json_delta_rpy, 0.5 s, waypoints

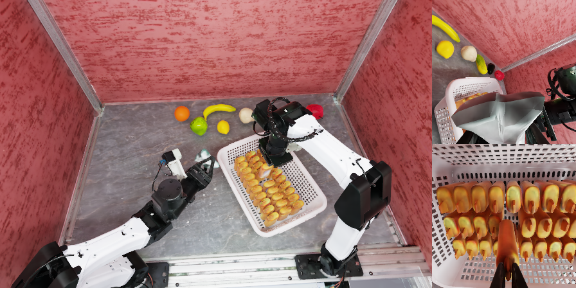R 296 -143 167, 4 1 -100, -93 -37 -4, 5. L 276 63 224, 82 -56 -8, -21 -44 88, 41. Camera -107 44 890, 56 -1 -83, -5 -100 -2

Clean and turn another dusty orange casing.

{"right": {"position": {"x": -13.3, "y": 30.7, "z": 74.8}, "rotation": {"roll": 8.7, "pitch": -15.6, "yaw": 6.7}, "grip": 0.00}, "left": {"position": {"x": -0.2, "y": -0.2, "z": 0.0}, "rotation": {"roll": 0.0, "pitch": 0.0, "yaw": -0.1}, "grip": 0.33}}
